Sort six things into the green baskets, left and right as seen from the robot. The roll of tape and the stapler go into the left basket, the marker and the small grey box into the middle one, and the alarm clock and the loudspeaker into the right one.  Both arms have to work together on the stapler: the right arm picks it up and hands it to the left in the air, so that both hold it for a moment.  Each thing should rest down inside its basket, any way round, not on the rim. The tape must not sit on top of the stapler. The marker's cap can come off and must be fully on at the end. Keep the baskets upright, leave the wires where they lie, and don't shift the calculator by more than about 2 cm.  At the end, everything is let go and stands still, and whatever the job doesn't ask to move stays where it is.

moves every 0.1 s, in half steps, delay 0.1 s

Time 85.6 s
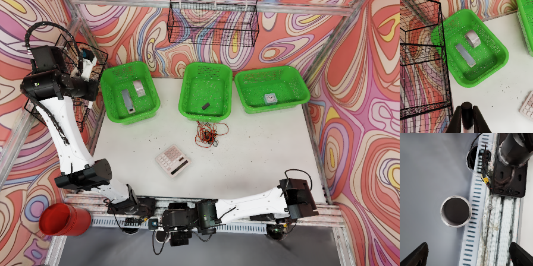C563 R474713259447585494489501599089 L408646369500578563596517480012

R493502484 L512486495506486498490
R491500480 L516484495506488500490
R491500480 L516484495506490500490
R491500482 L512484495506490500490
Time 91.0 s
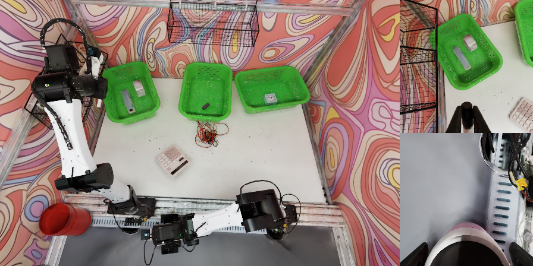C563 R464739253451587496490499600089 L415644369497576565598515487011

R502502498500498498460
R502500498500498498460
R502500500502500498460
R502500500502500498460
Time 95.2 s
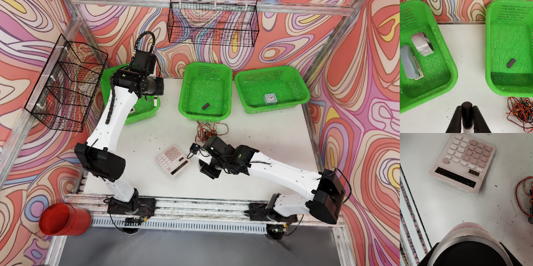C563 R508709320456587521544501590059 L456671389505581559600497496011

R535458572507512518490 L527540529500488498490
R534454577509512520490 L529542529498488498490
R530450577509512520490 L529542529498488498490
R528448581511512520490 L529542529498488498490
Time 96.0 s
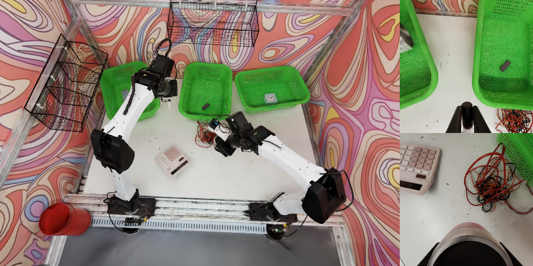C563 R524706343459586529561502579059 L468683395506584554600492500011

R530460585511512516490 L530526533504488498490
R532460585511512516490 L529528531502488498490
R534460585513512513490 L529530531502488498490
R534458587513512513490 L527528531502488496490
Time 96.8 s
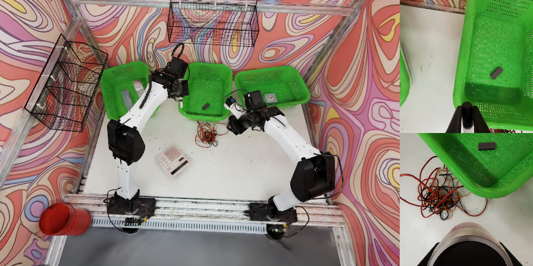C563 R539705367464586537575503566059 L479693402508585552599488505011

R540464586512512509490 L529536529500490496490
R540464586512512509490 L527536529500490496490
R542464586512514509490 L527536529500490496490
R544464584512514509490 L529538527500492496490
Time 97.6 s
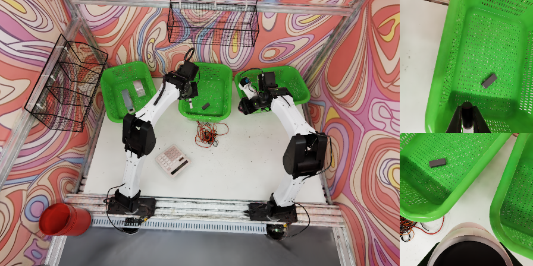C563 R555704392470585543585503553059 L488705409509586550598484509011

R548480582510514506490 L527546523498494496490
R548484584510516506490 L527546521498494496490
R548488582510516506490 L527546521498494496490
R546500582508518506490 L527548521496494496490
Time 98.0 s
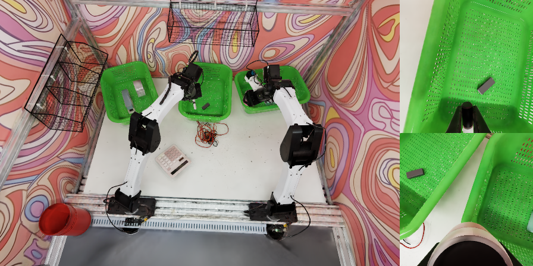C563 R562706404473585545588503547059 L493712412511587548598482511011

R546510580508520506490 L525552519496496496490
R544516578506520504490 L523554517496496498490
R542524576506520504490 L517560511494496498490
R542526576506520504490 L517558513496496498490
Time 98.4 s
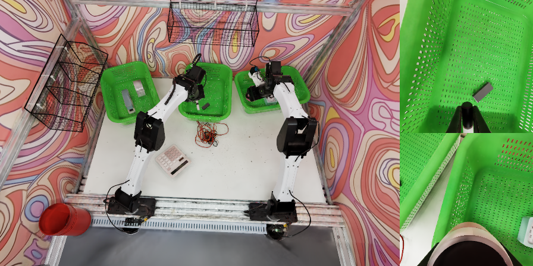C563 R568712415476586545591504540059 L496719414512588547597480512011

R541528572508520504490 L515558511496496498490
R537532564508520504490 L511556512
R533532557508518504490 L508552510498496498490
R526516549510514502490 L504542508
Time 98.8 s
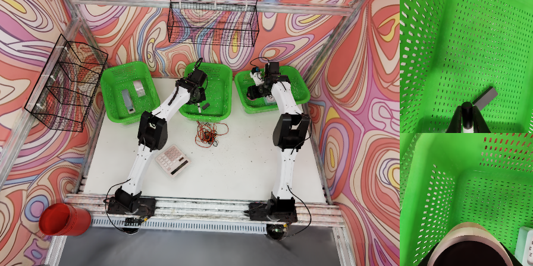C563 R572723423479587544594506534059 L498726416513589545597479513011

R520508543512510501490 L502538504
R518498539514508501490 L498540500
R516494537514508501490 L496544498494498504490
R516494539516508501490 L494546496494498504490
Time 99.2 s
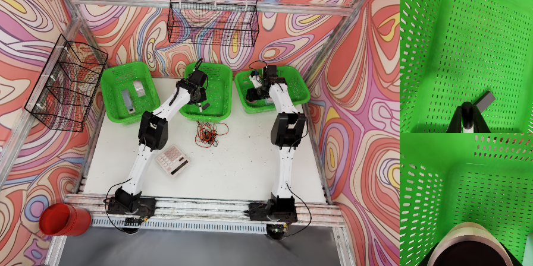C563 R573730424480589541595506531059 L499728417515588546597477512011

R516490537516508501490 L494540496494498504490
R516488535516506501490 L494534496496496504490
R514488533516506503490 L494534496496496504490
R513492531516506503490 L492536496496496504490
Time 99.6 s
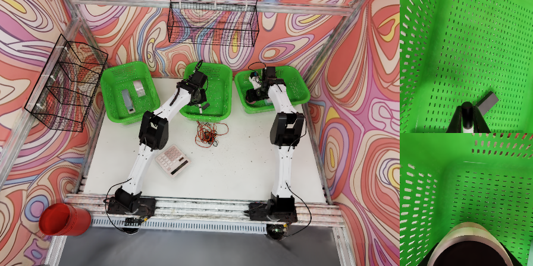C563 R573733425481589541595506530059 L500730417515588545597477512011

R513496529516506503490 L492540496496496504490
R513498525514506503490 L492544494496496504490
R513494523512506501490 L492540494496496504490
R513486523512506501490 L492534494496496504490
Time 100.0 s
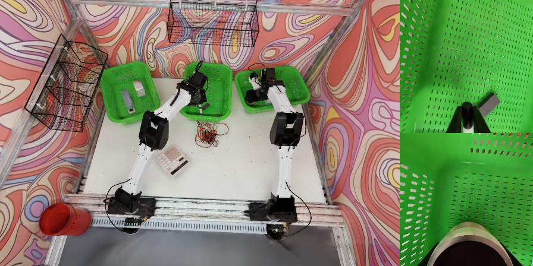C563 R573735426481588543595506530059 L500731417515588545597477512011

R513484525514506501490 L492526496496496504490
R515484525514506503490 L492524496496496504490
R513484523512506503490 L492524496496496504490
R513484521512506503490 L492524496496496504490
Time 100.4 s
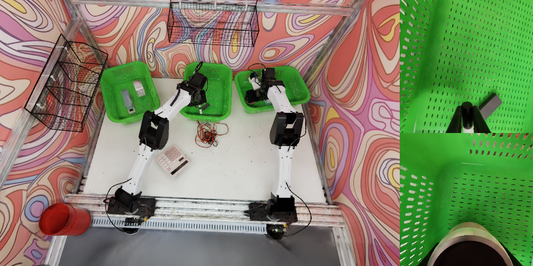C563 R573735427481588543595505530059 L500732417515588545597477512011

R511484520510504502490 L492524496496496504490
R509486514508502502490 L494520496
R502486510506502502490 L494512498
R498488506 L494506498
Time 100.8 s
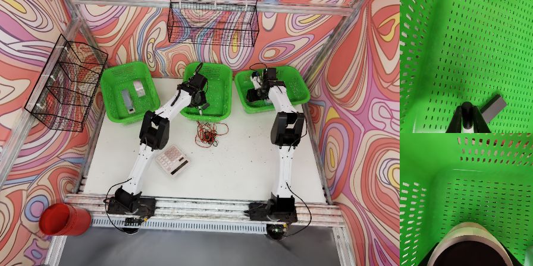C563 R575735429482586547596505528059 L499735417514589544597478514011

R496492502 L496502498
R498492498
R498492498
R498492498
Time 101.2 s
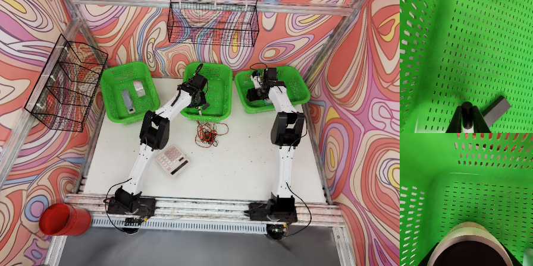C563 R575735429482586548596505527059 L499735417512589544597479515011

R498488500
R498488500
R498488500
R498488500
R498488500
R500490500
R500490500
R500490500
R498490500
R500492500
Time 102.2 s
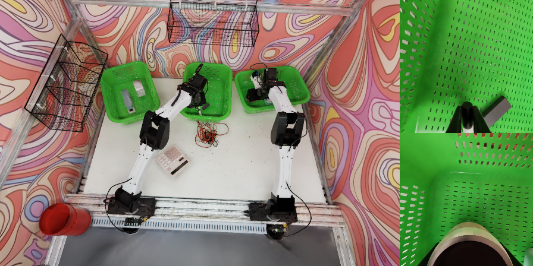C563 R575735429482586548596505528059 L498735417512589544597479515011

R500496500
hold
hold
hold
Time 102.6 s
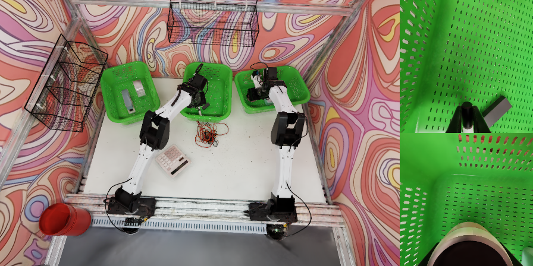C563 R575734429481586548596505528059 L498735417512589544597480515011

R502502498500500500527 L500498500500502500526
R500502500500498500527 L500498500500502500526
R500502500500498500524 L502498500500502500520
R500506498
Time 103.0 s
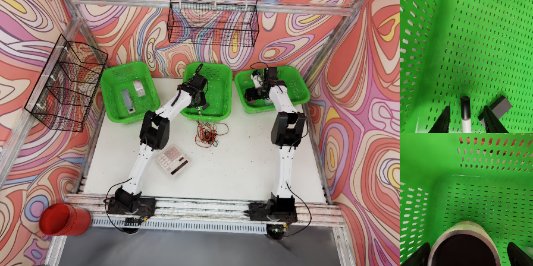C563 R575733429481585549596505528085 L498735417512589544597480515036

R500510498
R500510498
R502478494 L502468496
R504448490 L504438492504500498500
R507404482506500500500 L505394486510500498500
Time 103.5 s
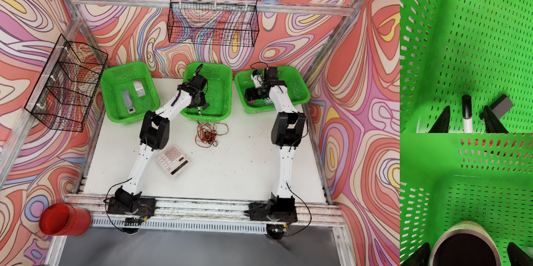C563 R575732429481586548596506528085 L498736416511590542597481515036

R509362480512500499500 L509350486518500495500
R507382484512500499500 L510356492520498493500
R511404471508500502500 L507354484524496497500
R512438459502500504500 L503370474522492501500
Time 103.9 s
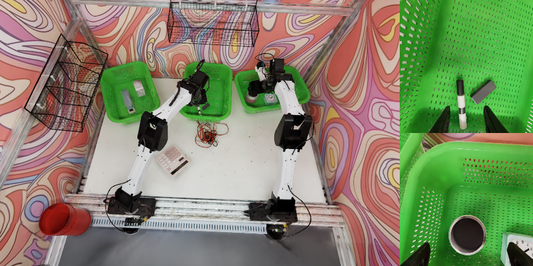C563 R576713427481582555596503528085 L500723413513589545597480513036

R512456453498500504500 L496390466520492505500
R512452457500502504500 L497398468518492503500
R507464476 L493424482516492501500
R501486486 L488446499512492499500
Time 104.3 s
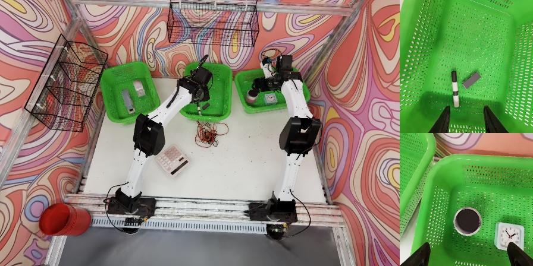C563 R578702422480579557596504528085 L502709407511585552597480511036

R500510492 L486466503508492500500
R500524494492500502500 L488474505506492500500
R500522494494500502500 L490476504506494498500
R500518496 L490474504506494498500
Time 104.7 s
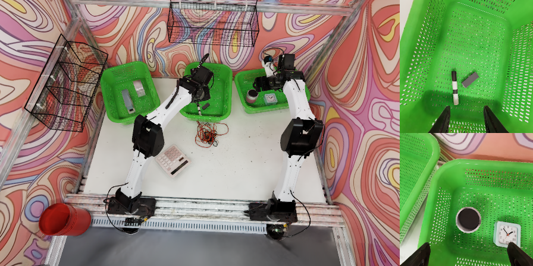C563 R577700421479579558596504528085 L501707407510584553597481512036

R500516498 L494474504506496498500
R502506504 L496476502506496498500
R500500506 L496480502
R500500506 L498486502
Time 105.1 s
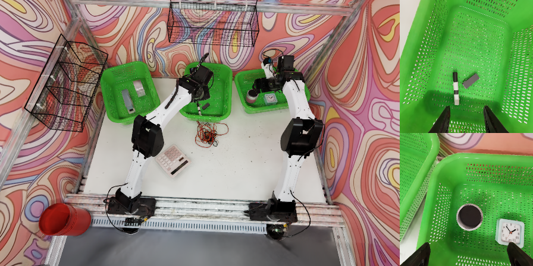C563 R577702420479580556596506528085 L501705407509583555597480513036

R500500506 L500496502
R500500506 L502504502
R500500504 L502508502
R500500504 L502508502
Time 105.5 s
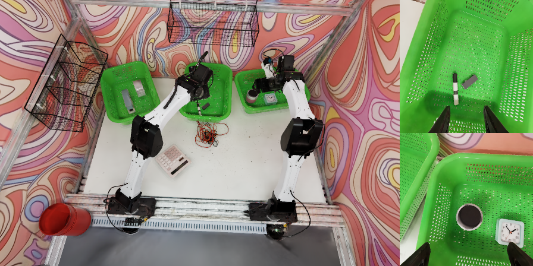C563 R577702420479580556596506528085 L500703407509582556597480514036

R500500504 L502508502
R500500504 L502508502
L502506502
L500508502
L500506502
L500508500
L500508500
L500508500
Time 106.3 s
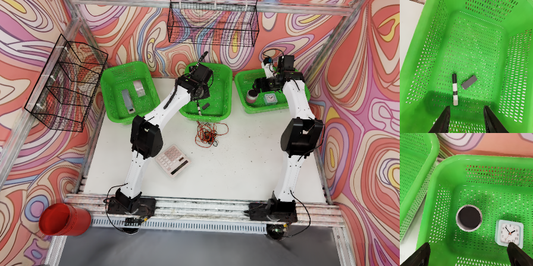C563 R577702420479579557596505528085 L501703407510582556597479514036

L500504500
hold
hold
hold
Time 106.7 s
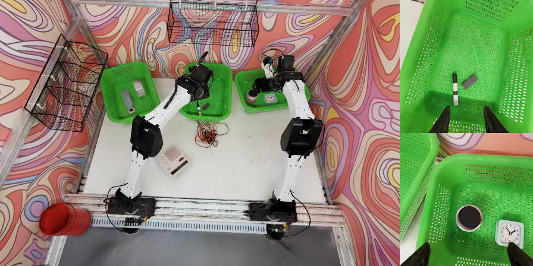C563 R577702420479580557596505528085 L501703407510582556597479514036

hold
hold
hold
hold
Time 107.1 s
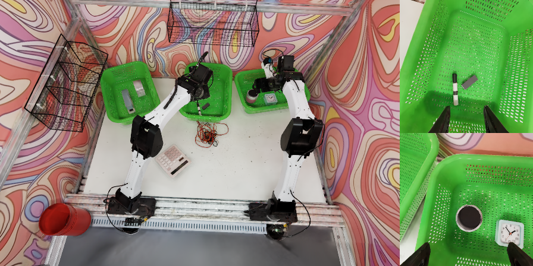C563 R577702420479580557596505528085 L501703407510582556597479514036

hold
hold
hold
hold
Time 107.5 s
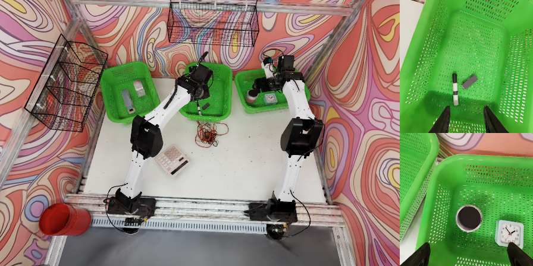C563 R577702420479579557596505528085 L501703407510582556597479514036

hold
hold
hold
hold
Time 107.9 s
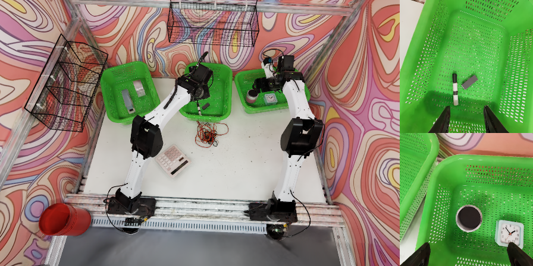C563 R577702420479579557596505528085 L501703407510582556597479514036

done
